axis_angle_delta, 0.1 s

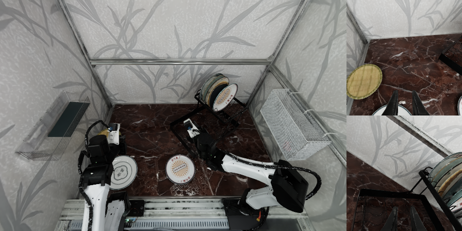R 351 -51 263, 98 19 -10, 21 -83 51, 18. L 265 308 270, 89 -9 -46, -10 -100 0, 18. Camera -115 58 897, 64 0 -77, -1 -100 0

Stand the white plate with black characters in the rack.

right position: -3.4 5.6 -5.3; rotation: -0.71 0.04 0.70 25.7; gripper: 1.8
left position: 0.0 0.0 0.0; gripper: 1.8
